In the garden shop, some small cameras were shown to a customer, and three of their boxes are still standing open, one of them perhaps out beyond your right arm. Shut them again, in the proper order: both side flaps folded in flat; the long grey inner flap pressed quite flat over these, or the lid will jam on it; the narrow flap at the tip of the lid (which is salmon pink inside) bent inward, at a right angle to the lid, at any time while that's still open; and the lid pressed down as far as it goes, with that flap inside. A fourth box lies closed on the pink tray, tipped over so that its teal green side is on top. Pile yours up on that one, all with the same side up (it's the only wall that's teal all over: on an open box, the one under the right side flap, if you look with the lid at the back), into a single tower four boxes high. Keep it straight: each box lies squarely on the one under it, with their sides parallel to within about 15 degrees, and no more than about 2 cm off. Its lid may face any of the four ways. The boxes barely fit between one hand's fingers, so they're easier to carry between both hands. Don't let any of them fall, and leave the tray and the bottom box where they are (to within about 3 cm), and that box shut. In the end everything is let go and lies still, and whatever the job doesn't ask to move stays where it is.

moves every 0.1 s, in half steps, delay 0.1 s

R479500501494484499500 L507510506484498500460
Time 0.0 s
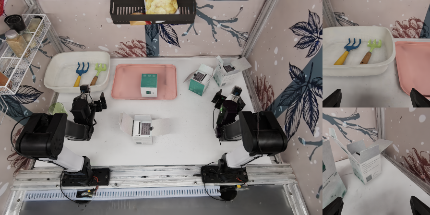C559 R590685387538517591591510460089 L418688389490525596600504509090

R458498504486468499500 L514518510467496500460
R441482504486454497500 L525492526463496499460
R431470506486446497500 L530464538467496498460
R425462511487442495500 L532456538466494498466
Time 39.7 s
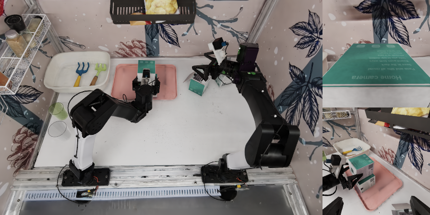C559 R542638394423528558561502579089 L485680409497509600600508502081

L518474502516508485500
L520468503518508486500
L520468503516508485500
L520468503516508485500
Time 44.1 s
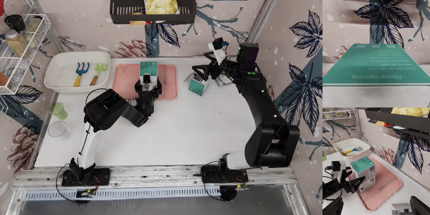C559 R542638394423528558561502579089 L488683410500497600600498500081

L500504500496500501514
L500502500495500503508
L500502500495500503506
L498504500
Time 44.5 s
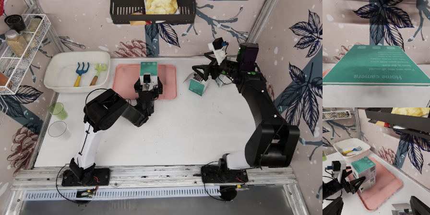C559 R542638394423528558561502579089 L488683411500498600600498500088

L500508490495500503500
L500512484493500502500
L499514479493500502500
L500516473493500504500
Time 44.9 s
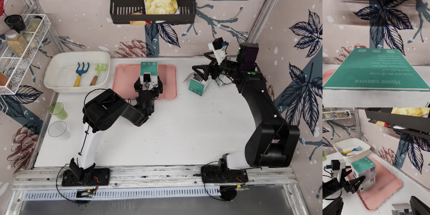C559 R542638394423528558561502579089 L489681410500497600600497500088

L499522471493500504500
L499524471493500504500
L498524475495500505500
L496522481495500505500
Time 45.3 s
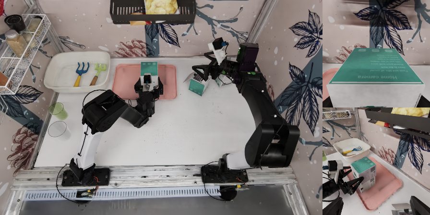C559 R542638394423528558561502579089 L489681408499498600600497501088

L495518485495500505500
L495520486495502505500
L495518486495502505500
L495520488495502505500
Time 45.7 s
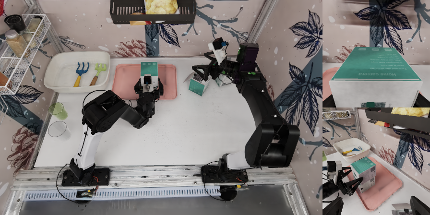C559 R542638394423528558561502579089 L489681407499498600600498500088

L496516491495500503500
L497512497
L496508499
L498506500
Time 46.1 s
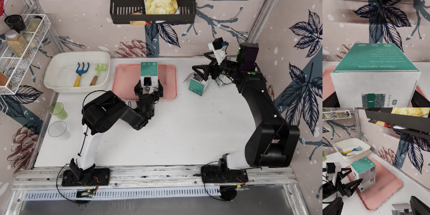C559 R542638394423528558561502579089 L489683405500499600600499500088

L498506500
L498504500
L498504500
L500504500
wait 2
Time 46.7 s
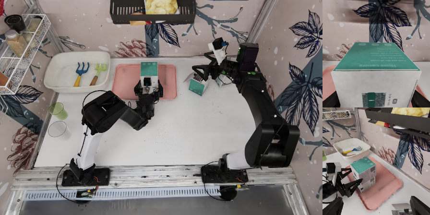C559 R542638394423528558561502579089 L489683405500499600600498500088

hold
hold
hold
hold
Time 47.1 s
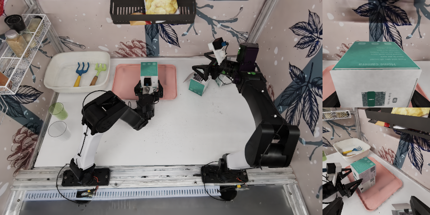C559 R542638394423528558561502579089 L489683405500500600600499500088

R506520501495504485460 L497498477
R514540501491508469460 L495496452502498499500
R519548507488512454464 L494492431500508502500
R520550509488512448484 L495480427498516501500
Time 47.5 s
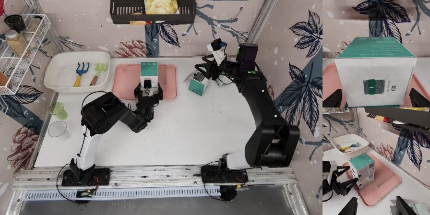C559 R543640394427534559562499578046 L489685400501502600600501499088

R522554509487514443492 L475458443496530501500
R526556510485514441500 L458444459491540502500
R523546506486512454500 L472460479491534502500
R525540506489510458500 L470468487489534504500
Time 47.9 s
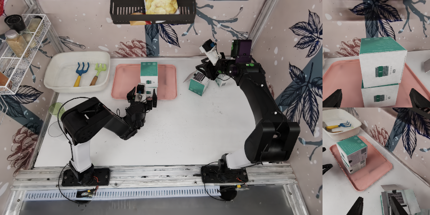C559 R544646396441553560564486575035 L482678390512505599599503488088

R523536506489510458500 L474484481484536506500
R520530509491508461500 L468492472481538510500
R518530510492508457500 L459474476485536505500
R520534511491510453500 L463474475485538505500
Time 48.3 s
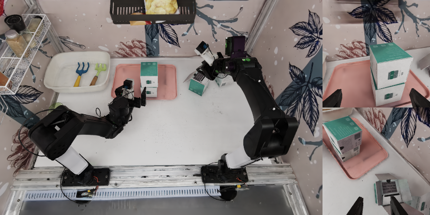C559 R546650397454566560564477574035 L473671388524510597597502476088

R517528508491510459500 L475490476484534506500
R518530510492510457500 L475490474484536506500
R522532509491512453500 L476490472484538506500
R519526509493510461500 L481496477486532505500
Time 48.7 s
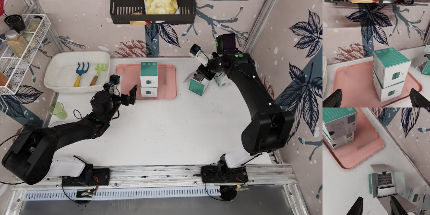C559 R547654399470575558560468573035 L464663385535513593594500465088

R519526509491510459500 L481484475489532504500
R522528509492510455500 L480478473489536504500
R519520509494508464500 L484476480493530504500
R519524509493508461500 L482452481498532501500
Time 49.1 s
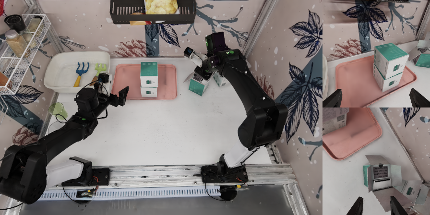C559 R548658400487581556555459572035 L455661382543518588590497456088

R520526509492510457500 L482444479500536502500
R517518508494508466500 L466436478500536502500
R516514504495506476500 L463430473500538502500
R519504498497504487500 L468434472501538502500
